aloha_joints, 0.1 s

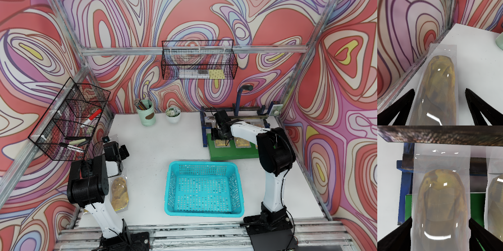R joints 17 112 78 -28 10 19, 458 -204 67, 49 -5 -87, -10 -99 0, 74. L joints 7 106 43 29 -13 -8, 441 399 48, 76 33 -57, 39 -92 0, 92. Camera -142 52 880, 65 -8 -75, -13 -99 -1
[0.124, 1.851, 0.743, 0.503, -0.224, -0.140, 1.00, 0.291, 1.963, 1.360, -0.484, 0.175, 0.328, 0.80]

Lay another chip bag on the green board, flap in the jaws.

[0.124, 1.851, 0.743, 0.503, -0.224, -0.140, 1.00, 0.290, 1.961, 1.361, -0.486, 0.173, 0.328, 1.00]
